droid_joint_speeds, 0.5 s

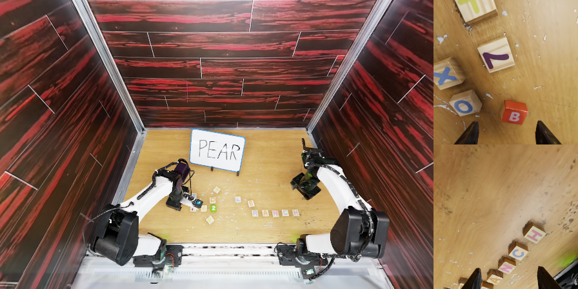R joints -6 81 62 -71 0 52, 228 -322 115, -1 0 -100, -84 -55 1, 51. L joints -21 79 49 -58 0 88, 204 229 62, 2 0 -100, -94 33 -2, 52. Camera -112 55 891, 63 0 -78, 0 -100 0

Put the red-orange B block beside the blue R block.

[0.00, 0.00, 0.00, 0.00, 0.00, 0.00, 0.45, 0.15, 0.00, -0.05, 0.04, 0.00, 0.33, 0.45]
